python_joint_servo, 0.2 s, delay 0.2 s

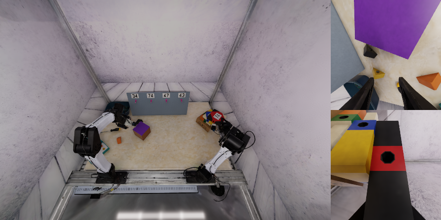R joints -47 118 42 74 -49 -89, 397 -545 141, 100 3 -1, 1 -2 100, 30. L joints -4 100 74 -47 10 103, 383 252 110, 29 -19 -94, -90 28 -33, 50. Camera -142 -67 893, 66 0 -75, 0 -100 0
right.servo_j([-0.816, 2.065, 0.742, 1.295, -0.860, -1.560])
right.gripper.move(0.030)
left.servo_j([-0.065, 1.748, 1.297, -0.822, 0.173, 1.796])
left.gripper.move(0.050)

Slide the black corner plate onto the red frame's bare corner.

right.gripper.move(0.000)
left.servo_j([-0.048, 1.861, 1.379, -0.787, 0.281, 1.506])
